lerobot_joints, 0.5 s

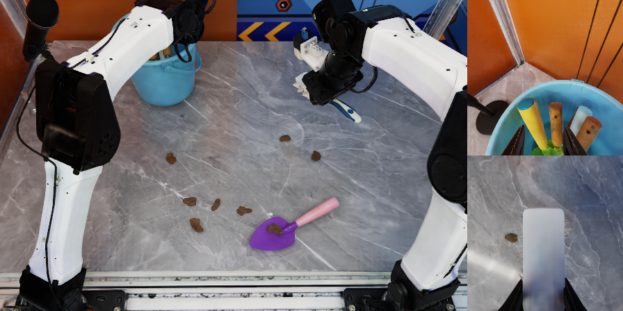R joints 18 107 92 -57 5 -15, 408 -191 154, 33 2 -94, 50 -85 16, 32. L joints -25 134 127 -45 -57 -41, 562 199 227, 66 63 -41, 66 -75 -9, 38. Camera -116 4 720, 55 -1 -84, -1 -100 0
{"right_j1.pos": 17.8, "right_j2.pos": 106.8, "right_j3.pos": 92.5, "right_j4.pos": -57.4, "right_j5.pos": 4.7, "right_j6.pos": -15.1, "right_grip.pos": 34, "left_j1.pos": -25.0, "left_j2.pos": 133.6, "left_j3.pos": 127.2, "left_j4.pos": -44.9, "left_j5.pos": -57.1, "left_j6.pos": -40.7, "left_grip.pos": 41}

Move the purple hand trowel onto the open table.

{"right_j1.pos": 17.8, "right_j2.pos": 106.8, "right_j3.pos": 92.5, "right_j4.pos": -57.4, "right_j5.pos": 4.7, "right_j6.pos": -15.1, "right_grip.pos": 0, "left_j1.pos": -28.4, "left_j2.pos": 132.0, "left_j3.pos": 133.6, "left_j4.pos": -55.7, "left_j5.pos": -58.2, "left_j6.pos": -44.9, "left_grip.pos": 41}
